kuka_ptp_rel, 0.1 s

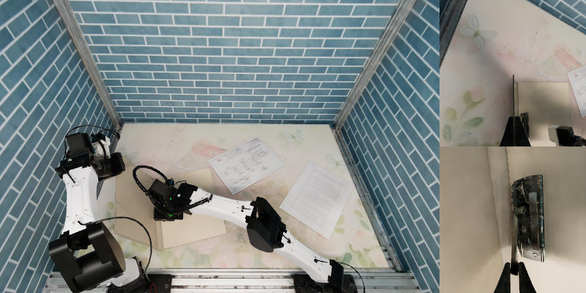R joints 67 148 135 -50 -2 61, 228 258 44, 15 43 -89, 15 -90 -42, 8. L joints 26 81 72 -50 24 -1, 343 393 204, 60 -15 -78, 22 -91 34, 3. Camera -130 55 896, 63 -1 -78, 0 -100 1

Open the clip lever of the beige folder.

R: PTP_REL {A1 -0.20, A2 1.28, A3 3.08, A4 -1.84, A5 0.23, A6 -0.34}
R: GRIP(5.7)
L: GRIP(0.0)
